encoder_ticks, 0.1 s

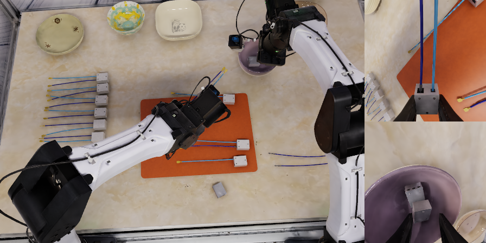R joints 13 137 120 -56 -1 -73, 529 -186 59, 31 7 -95, 95 -10 31, 38. L joints -48 107 74 -41 -28 -1, 325 54 79, 54 11 -83, -56 -69 -46, 24. Camera 6 12 853, 37 4 -93, 1 -100 -4
2194,3611,3418,1412,2042,1223,38,1497,3270,2890,1583,1724,2033,24

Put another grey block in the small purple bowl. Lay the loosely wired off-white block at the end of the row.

2200,3613,3548,1267,2024,1228,39,1489,3225,2854,1661,1674,2139,0
